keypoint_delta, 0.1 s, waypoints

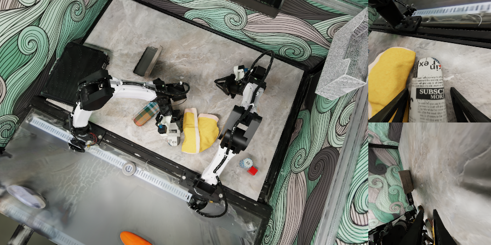R 153 941 425, -71 54 45, 45 84 -30, 18. L -56 985 210, 22 71 -67, -96 29 0, 75. Camera 1010, 0 97 24, 100 0 0

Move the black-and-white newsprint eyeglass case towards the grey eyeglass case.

R499499500502505499498497501 L495481500530491501469509500
